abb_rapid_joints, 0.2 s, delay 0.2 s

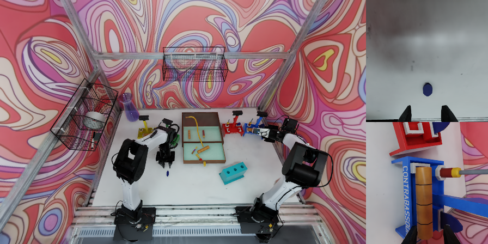R joints -27 104 67 -14 -30 -101, 444 -444 105, 73 19 -66, 69 -19 70, 28. L joints -27 110 76 -73 8 -24, 240 157 48, -32 0 -95, 0 -100 0, 29. Camera -122 58 885, 64 0 -77, -1 -100 -1
T_ROB_R: MoveAbsJ [-27.2,104.0,67.4,-13.7,-30.1,-101.1], vmax, fine, tool0;
T_ROB_R: g_MoveTo 28.3;
T_ROB_L: MoveAbsJ [-26.9,109.8,76.0,-72.5,7.5,-23.8], vmax, fine, tool0;
T_ROB_L: g_MoveTo 29.0;

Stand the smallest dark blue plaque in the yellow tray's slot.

T_ROB_R: g_MoveTo 27.9;
T_ROB_L: MoveAbsJ [-28.3,109.5,70.4,-67.1,7.7,-25.0], vmax, fine, tool0;
T_ROB_L: g_MoveTo 30.0;
